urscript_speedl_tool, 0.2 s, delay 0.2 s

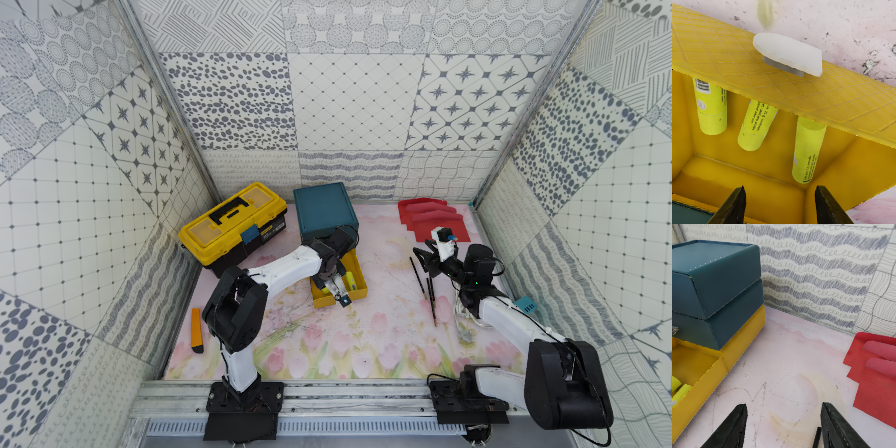R 272 703 482, -53 27 80, 84 0 55, 46. L -19 809 436, 5 96 28, -85 19 -49, 43. Camera 901, 0 77 63, 100 0 0

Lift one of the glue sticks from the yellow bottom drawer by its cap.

speedl(in_tool([0.000, 0.000, 0.000, 0.00, 0.00, 0.00]), a=5) # right
rq_move(122) # right
speedl(in_tool([0.005, 0.016, 0.023, -0.25, 0.10, 0.04]), a=5) # left
rq_move(131) # left
